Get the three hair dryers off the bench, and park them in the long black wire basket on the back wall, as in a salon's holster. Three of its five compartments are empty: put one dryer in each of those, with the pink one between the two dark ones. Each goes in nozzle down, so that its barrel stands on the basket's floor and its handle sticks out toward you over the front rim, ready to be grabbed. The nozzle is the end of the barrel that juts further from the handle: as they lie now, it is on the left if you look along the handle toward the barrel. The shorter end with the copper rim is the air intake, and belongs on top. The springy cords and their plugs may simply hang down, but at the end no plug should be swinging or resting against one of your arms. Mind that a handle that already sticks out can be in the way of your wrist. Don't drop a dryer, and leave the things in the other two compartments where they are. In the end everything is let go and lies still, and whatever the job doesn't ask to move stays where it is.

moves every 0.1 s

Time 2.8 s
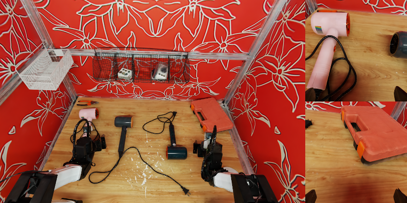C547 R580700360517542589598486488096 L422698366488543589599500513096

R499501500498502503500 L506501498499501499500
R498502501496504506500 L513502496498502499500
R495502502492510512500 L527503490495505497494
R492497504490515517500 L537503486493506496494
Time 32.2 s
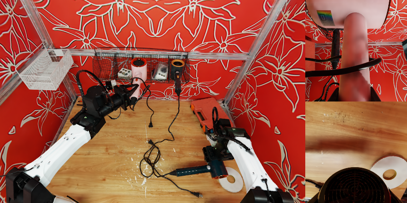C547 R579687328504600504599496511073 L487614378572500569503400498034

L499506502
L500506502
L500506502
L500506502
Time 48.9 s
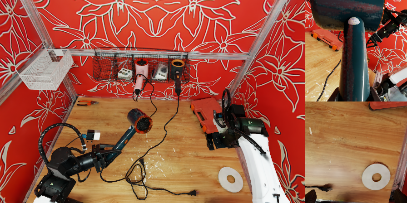C547 R579662336504597526599494509096 L471646321591502541537448423034

L455479503473488478490
L462477517468489477490
L465470529466489476490
L468464542466490475490
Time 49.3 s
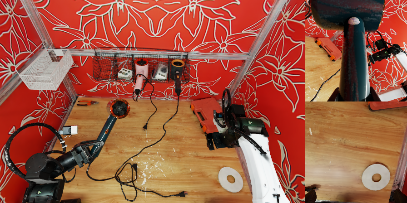C547 R579662336504597526599494509096 L456631324582492556532425442034

L467463553468490475490
L466471564468490474490
L463479571469489474490
L460485575471489475490
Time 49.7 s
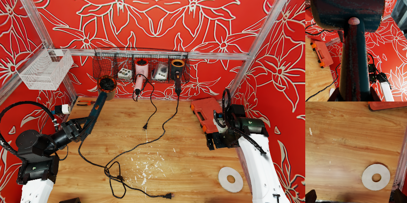C547 R579662336504596526599494509096 L447619342577492563517407467034

L456488578472487475490
L457490574477487478490
L459493570481487480490
L465500561485488483490
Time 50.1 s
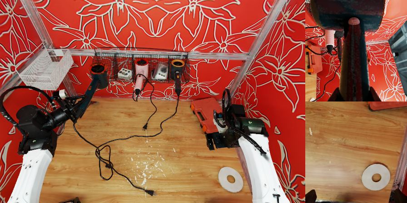C547 R579662336504596526599494509096 L437613363572492569500401489034

L469505555487489486490
L475507543490490490490
L480507535493492493490
L484507525495492495490
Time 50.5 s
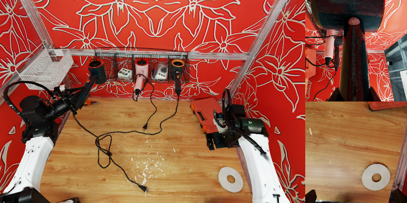C547 R579662336504596526599494509096 L434613372569492572493400496034

L486508519496493497490
L487509516496493497490
L488509516496493498490
L488510516496493498490
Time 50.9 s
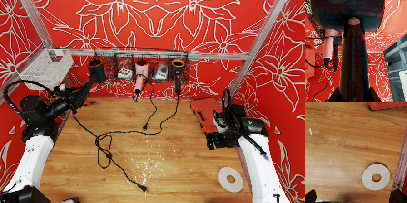C547 R579662336504596526599494509096 L433612373569492572492400496034

L488510516496493498490
L489511514496493498490
L491510510497495499490
L495506505498497499490
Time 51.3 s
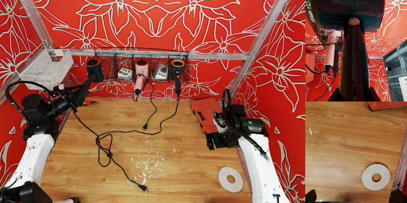C547 R579662336504596526599494509096 L431614377564492576490400498034

L498504501
L500504500
L500504500
L500504499
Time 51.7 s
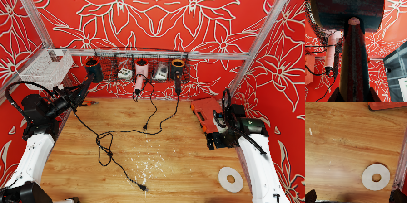C547 R579662336504596526599494509096 L430614377563492577490401498034

L501503499
L501503499
L502503499
L502503499
L502503499
L501503499
L501503499
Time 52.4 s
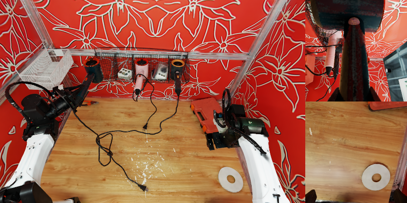C547 R579662336504596526599494509096 L430615377563493577490401499034

L501502499
hold
hold
hold
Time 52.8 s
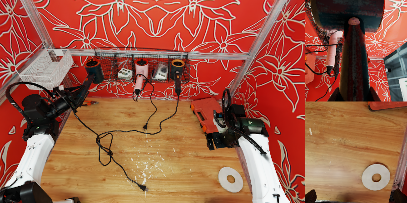C547 R579662336504596526599494509096 L430615377564493577490400499034

hold
L502500506
L503500511501499501490
L506501525501498502490
L507499536503497503490
L507493548504497504490
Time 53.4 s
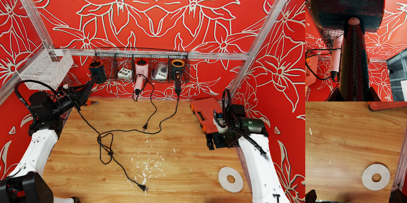C547 R579662336504596526599494509096 L431619383564495577491400502034

L505489554506496504490
L501491556506496503490
L499496555506496502490
L499506545505497501490
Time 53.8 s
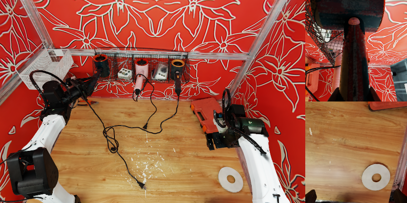C547 R579662336504596526599494509096 L433623402563497577494400501034

L500513536505497501490
L501516524505498501490
L502510516507499501490
L502502509509499501490
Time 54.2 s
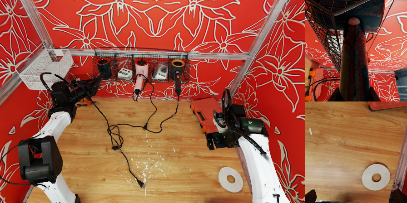C547 R579662336504596526599494509096 L432633410562499578493400504034

L503502505509499501490
L503504504507499501490
L504504504506500501490
L503502503505500501490
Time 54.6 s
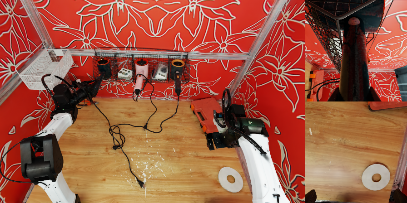C547 R579662336504596526599494509096 L432635411562496578494400499034

L503500503504500500490
L503500502
L503499502
L503499502
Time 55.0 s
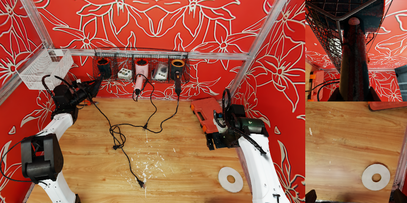C547 R579662336504596526599494509096 L432635411562495578494400498034

L503499502
L503499502
L503499501
L501498501
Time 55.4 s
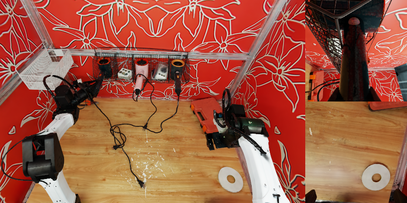C547 R579662336504596526599494509096 L434635411563494578494400496034

L500498500
L499498500
L499498500
L499499500
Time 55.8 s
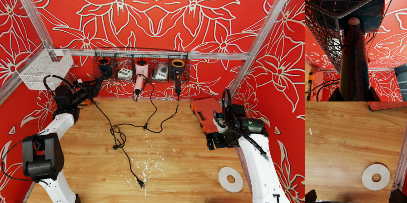C547 R579662336504596526599494509096 L434635411562494578494400496034

hold
hold
L499499500500499500540
L499499500500499500540
L500500500499500500540
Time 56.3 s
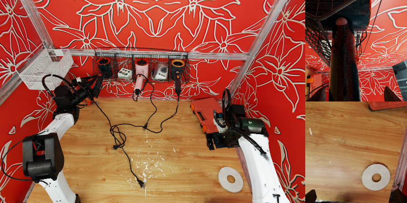C547 R579662336504596526599494509096 L433632411561489578495401491071

L500510500494500500513
L501513501492501499508
L501513501492501499500
L501513501492501499500
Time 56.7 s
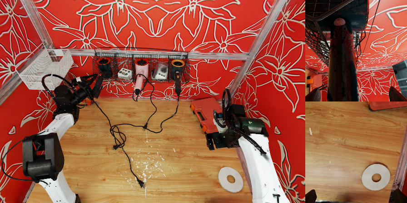C547 R579662336504596526599494509096 L433632411561489578495401490084

L501511501493501499500
L501509500494501499500
L501505500496501499500
L501502499
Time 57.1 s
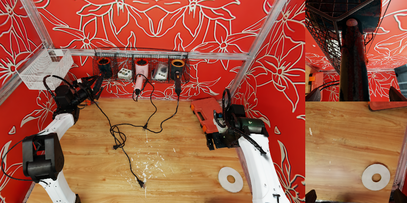C547 R579662336504596526599494509096 L433635412561493579494400496084

L496500493
L491499487
L483500474502500502500
L474504464502499503500
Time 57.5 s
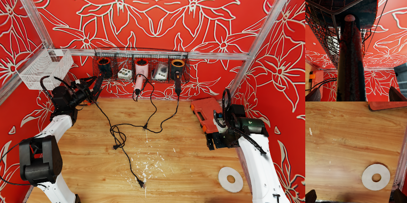C547 R579662336504596526599494509096 L431634407561494579495400497084

L477502466507495513500
L486496471513492523500
L496494477516491531500
L498500481515489535500
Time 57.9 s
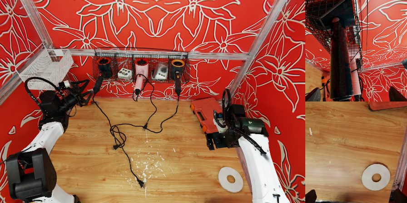C547 R579662336504596526599494509096 L426629397557494582516403482084

L496507483513487537500
L495514484510487538500
L491509473506489528500
L486502463502492518500
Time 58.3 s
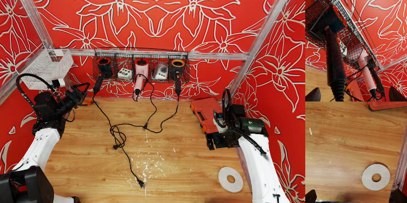C547 R579662336504596526599494509096 L425626390550498587545415472084

L485497464496498498500
L484494470491503482500
L489500479485508470500
L494505482481513464500
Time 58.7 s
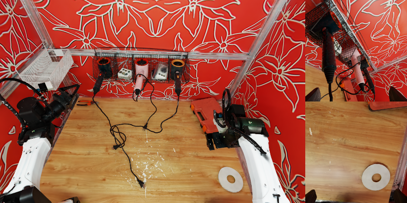C547 R579662336504596526599494509096 L420619378549497587537410476084

L496502482482514465500
L496495481484514468500
L496493482487513473500
L496493485488512477500
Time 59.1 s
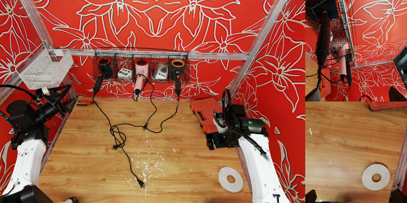C547 R579662336504596526599494509096 L417616373556494583507401488084

L495495490491510484500
L494497494493508489500
L495499498496506493500
L496500501498504496500
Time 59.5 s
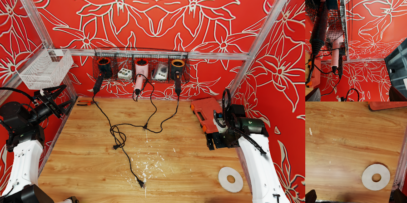C547 R579662336504596526599494509096 L416614369560493579496400494084

L497503504498502497500
L495504506
L494505506
L495504506
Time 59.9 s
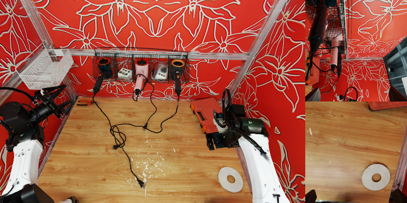C547 R579662336504596526599494509096 L416614369562493578494400495084

L495505505
L497502503
L498500501
hold
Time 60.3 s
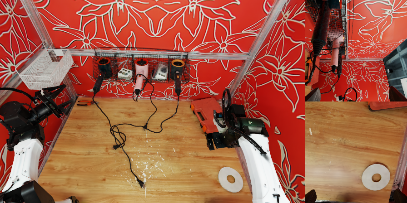C547 R579662336504596526599494509096 L415615370562493578493400496084

hold
hold
hold
hold
